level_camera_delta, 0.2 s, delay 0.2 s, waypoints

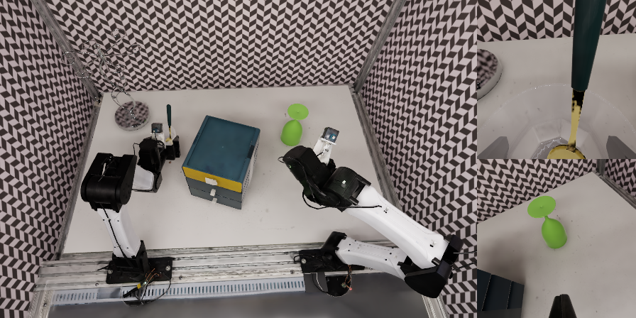R 207 709 423, 14 54 83, 93 21 -29, 0. L -270 917 615, 6 34 94, 100 0 -7, 79. Camera 971, 0 87 50, 100 0 0

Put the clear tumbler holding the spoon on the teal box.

R500501499500501500501 L510460490490508501494
